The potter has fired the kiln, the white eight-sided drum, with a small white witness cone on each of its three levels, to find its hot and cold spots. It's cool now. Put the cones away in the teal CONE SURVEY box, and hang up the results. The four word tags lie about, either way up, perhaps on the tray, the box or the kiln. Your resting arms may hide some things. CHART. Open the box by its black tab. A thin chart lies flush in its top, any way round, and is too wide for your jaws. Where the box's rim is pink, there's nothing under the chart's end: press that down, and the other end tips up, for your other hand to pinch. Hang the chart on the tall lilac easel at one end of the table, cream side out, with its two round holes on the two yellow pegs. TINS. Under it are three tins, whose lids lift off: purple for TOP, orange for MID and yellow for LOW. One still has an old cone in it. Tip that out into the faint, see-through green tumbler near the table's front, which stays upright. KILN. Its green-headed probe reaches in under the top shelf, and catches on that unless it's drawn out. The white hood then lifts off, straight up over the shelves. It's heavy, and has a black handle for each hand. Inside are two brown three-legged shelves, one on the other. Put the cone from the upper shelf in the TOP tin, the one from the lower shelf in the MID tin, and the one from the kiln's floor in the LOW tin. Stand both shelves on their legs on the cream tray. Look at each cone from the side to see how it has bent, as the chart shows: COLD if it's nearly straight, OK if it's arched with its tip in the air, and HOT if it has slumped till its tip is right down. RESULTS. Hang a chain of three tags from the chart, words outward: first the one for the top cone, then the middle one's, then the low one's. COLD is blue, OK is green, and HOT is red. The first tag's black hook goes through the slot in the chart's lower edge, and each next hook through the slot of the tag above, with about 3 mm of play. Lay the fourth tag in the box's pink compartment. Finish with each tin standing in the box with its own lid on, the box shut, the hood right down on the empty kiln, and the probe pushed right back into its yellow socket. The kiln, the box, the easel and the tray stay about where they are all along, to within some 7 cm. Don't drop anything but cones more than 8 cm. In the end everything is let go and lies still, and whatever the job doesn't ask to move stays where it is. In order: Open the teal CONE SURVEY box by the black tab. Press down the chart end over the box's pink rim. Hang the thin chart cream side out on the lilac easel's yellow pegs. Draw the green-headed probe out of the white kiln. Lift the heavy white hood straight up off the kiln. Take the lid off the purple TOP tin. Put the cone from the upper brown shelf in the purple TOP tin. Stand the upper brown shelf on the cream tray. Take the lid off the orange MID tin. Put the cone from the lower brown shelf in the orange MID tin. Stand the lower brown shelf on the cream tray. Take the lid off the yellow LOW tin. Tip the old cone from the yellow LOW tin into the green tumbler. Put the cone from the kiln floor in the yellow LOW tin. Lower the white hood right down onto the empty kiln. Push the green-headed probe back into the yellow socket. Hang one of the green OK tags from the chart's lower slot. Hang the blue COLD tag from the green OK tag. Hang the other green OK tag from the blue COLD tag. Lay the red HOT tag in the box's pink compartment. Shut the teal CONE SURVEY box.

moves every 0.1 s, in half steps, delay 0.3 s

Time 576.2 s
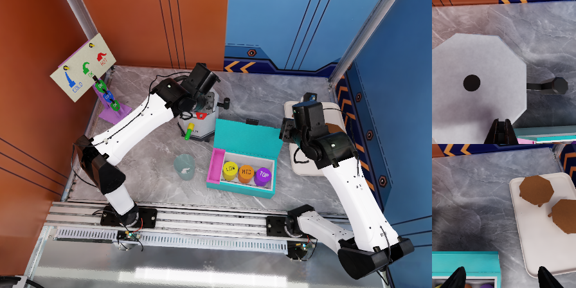C562 R568660353512571569598500482068 L493663376517579559598492482007

L501524446498494504500
L499530446498492504500
L502538434498494506500
L505526446500496504500
L505528452502494504500
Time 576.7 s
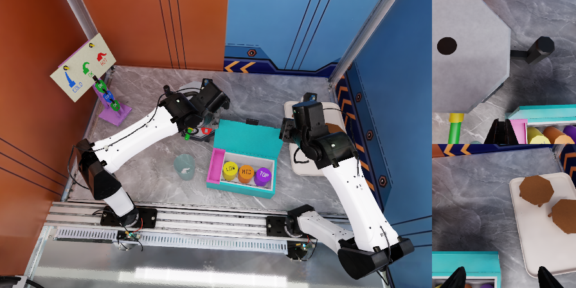C562 R568660353512571569598500482068 L497669365516581556598493483007

L505534456502492502500
L511546449502492504500
L510534459502494502500
L510538465502494502500
L510552469502494504500
